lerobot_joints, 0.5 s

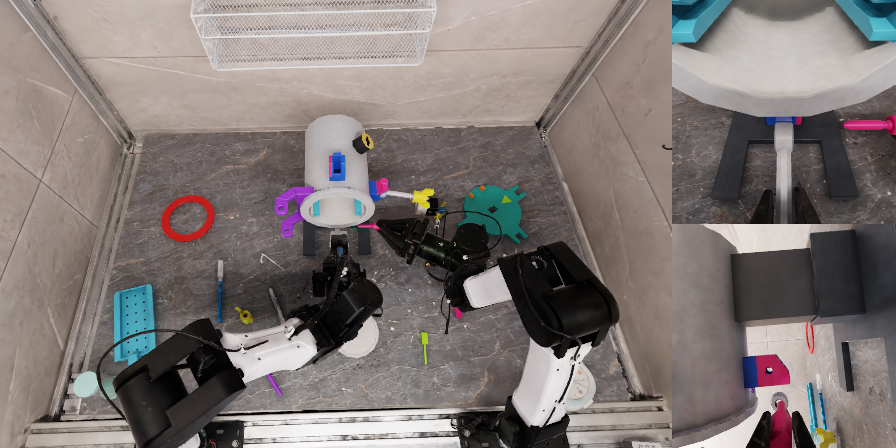R joints 14 118 37 78 -46 92, 397 -84 105, 50 86 -5, -9 0 -100, 13. L joints -56 106 49 22 -52 -28, 341 14 99, 93 0 -37, -1 -100 -1, 11. Camera 33 30 838, 45 -2 -89, -4 -100 0
{"right_j1.pos": 14.3, "right_j2.pos": 118.4, "right_j3.pos": 37.2, "right_j4.pos": 77.8, "right_j5.pos": -45.9, "right_j6.pos": 91.8, "right_grip.pos": 15, "left_j1.pos": -56.4, "left_j2.pos": 106.1, "left_j3.pos": 49.1, "left_j4.pos": 22.1, "left_j5.pos": -51.9, "left_j6.pos": -27.8, "left_grip.pos": 12}

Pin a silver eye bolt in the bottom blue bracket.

{"right_j1.pos": 14.3, "right_j2.pos": 118.4, "right_j3.pos": 37.2, "right_j4.pos": 77.8, "right_j5.pos": -45.9, "right_j6.pos": 91.8, "right_grip.pos": 0, "left_j1.pos": -54.5, "left_j2.pos": 105.9, "left_j3.pos": 52.4, "left_j4.pos": 16.5, "left_j5.pos": -49.0, "left_j6.pos": -29.0, "left_grip.pos": 0}
